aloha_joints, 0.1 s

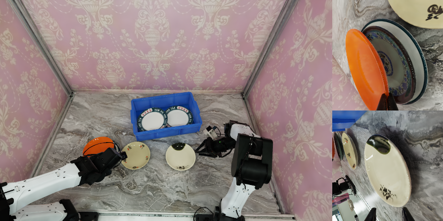R joints -12 106 63 -60 -49 -18, 290 -236 71, 0 77 -64, -2 -64 -77, 31. L joints -44 70 36 -39 -38 25, 234 219 82, 60 27 -75, -67 -35 -66, 4. Camera -107 -91 886, 62 2 -78, 2 -100 -1
[-0.765, 1.217, 0.633, -0.689, -0.667, 0.433, 0.04, -0.209, 1.846, 1.104, -1.055, -0.849, -0.305, 0.33]

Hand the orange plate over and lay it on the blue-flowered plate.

[-0.769, 1.223, 0.622, -0.671, -0.668, 0.432, 0.00, -0.210, 1.850, 1.103, -1.049, -0.842, -0.307, 0.32]
